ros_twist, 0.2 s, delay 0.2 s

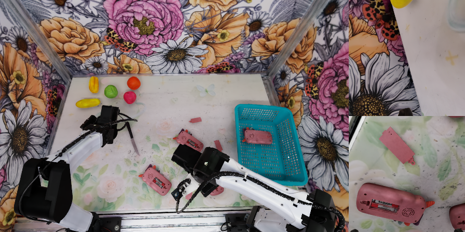R 153 -96 128, 4 -3 -100, 82 57 1, 80. L 390 371 110, 42 76 -50, -27 -42 -86, 0. Camera 31 6 843, 48 -2 -88, -3 -100 1

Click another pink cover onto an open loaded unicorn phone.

right_twist: {linear: {x: -0.034, y: 0.050, z: -0.048}, angular: {x: -0.02, y: 0.07, z: 0.74}}
right_gripper: {position: 0.080}
left_twist: {linear: {x: 0.000, y: 0.000, z: 0.000}, angular: {x: 0.00, y: 0.00, z: 0.00}}
left_gripper: {position: 0.000}
